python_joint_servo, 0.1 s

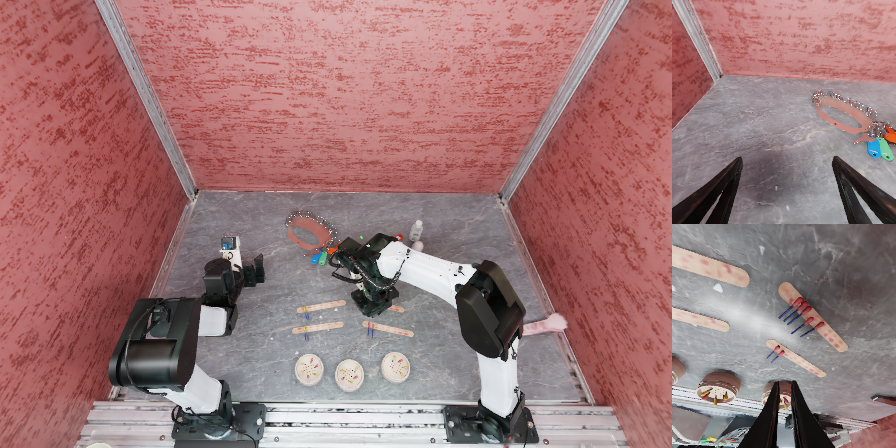R joints 46 115 89 -71 -1 17, 243 -53 75, -9 -9 -99, 48 -88 3, 12. L joints 2 90 21 47 3 -4, 388 308 98, 93 -2 -37, 0 -100 7, 92. Camera -124 56 882, 63 -1 -77, 1 -100 1
right.servo_j([0.797, 2.011, 1.561, -1.235, -0.016, 0.299])
right.gripper.move(0.012)
left.servo_j([0.032, 1.563, 0.365, 0.819, 0.047, -0.064])
left.gripper.move(0.092)

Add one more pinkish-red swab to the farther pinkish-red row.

right.servo_j([0.860, 1.896, 1.480, -1.152, 0.030, 0.106])
right.gripper.move(0.013)
